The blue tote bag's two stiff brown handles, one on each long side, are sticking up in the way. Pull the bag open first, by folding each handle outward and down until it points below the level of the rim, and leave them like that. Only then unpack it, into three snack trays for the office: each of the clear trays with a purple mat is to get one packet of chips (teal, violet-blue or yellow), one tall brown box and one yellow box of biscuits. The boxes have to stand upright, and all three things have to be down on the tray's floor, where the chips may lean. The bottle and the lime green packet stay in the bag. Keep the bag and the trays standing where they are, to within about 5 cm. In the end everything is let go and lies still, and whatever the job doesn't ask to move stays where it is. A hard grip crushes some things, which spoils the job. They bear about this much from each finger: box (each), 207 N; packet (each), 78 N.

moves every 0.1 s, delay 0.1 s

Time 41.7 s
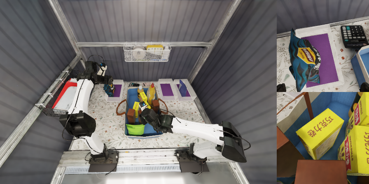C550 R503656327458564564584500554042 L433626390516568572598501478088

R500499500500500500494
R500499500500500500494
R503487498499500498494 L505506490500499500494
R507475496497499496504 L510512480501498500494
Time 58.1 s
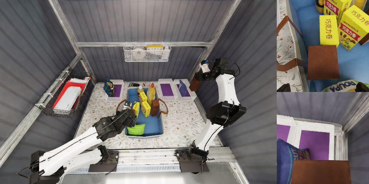C550 R623628399498571570599491511042 L481645321520569570596501472077

R505486529514500504500
R504483524514500503500
R503482521513500502500
R503483521513499502500
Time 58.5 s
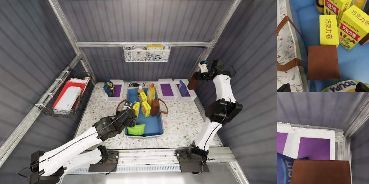C550 R624631405496568574599494510042 L481645321520569570596501472077

R502488520511499502500
R502492518509499503500
R502492517509499502500
R502490516509499502500
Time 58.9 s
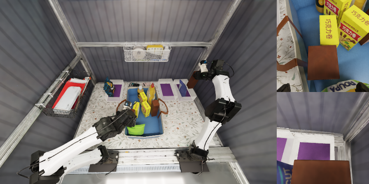C550 R625632409496565575599496510042 L481645321520569570596501472077

R502487516510500502500
R502485514509500502500
R501485512509499501500
R501485510508499501500
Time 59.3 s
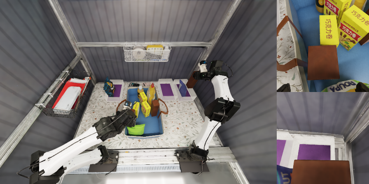C550 R625634410495565576600497509042 L481645321520569570596501472077

R500482510509499500500
R501482509509499500500
R501483509508499500500
R501484508507499500500
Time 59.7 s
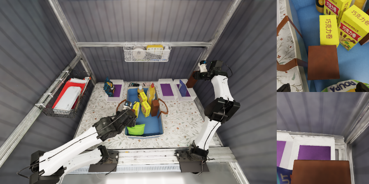C550 R625633411495563577600497509042 L481645321520569570596501472077

R500488505505499500500
R500490504504500500500
R500493503
R500495501
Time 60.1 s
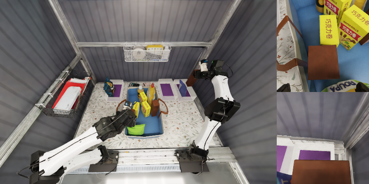C550 R625631413494560580600497510042 L481645321520569570596501472077

R500497500
R500498500
hold
hold
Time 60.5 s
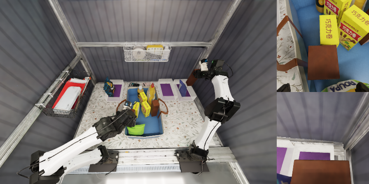C550 R625630413494559581600497509042 L481645321520569570596501472077

hold
R500502499
R500502499
R498506500 L502504504
R497509501498500500500 L503507509501499499500
R496517503497500501500 L504512512
